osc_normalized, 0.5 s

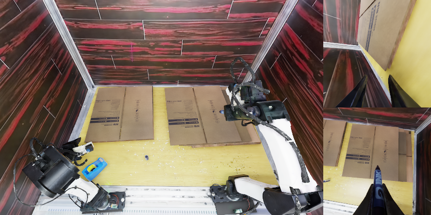R 278 -282 295, 57 4 -82, 8 -100 1, 18. L 290 467 53, 86 -13 -49, -51 -22 -83, 46. Camera -120 35 874, 61 -3 -79, -6 -100 -1

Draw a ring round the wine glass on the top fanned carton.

[0.000, 0.000, 0.000, 0.000, 0.000, 0.000, 1.00, 0.018, -0.094, 0.295, 0.069, -0.048, -0.010, -0.27]
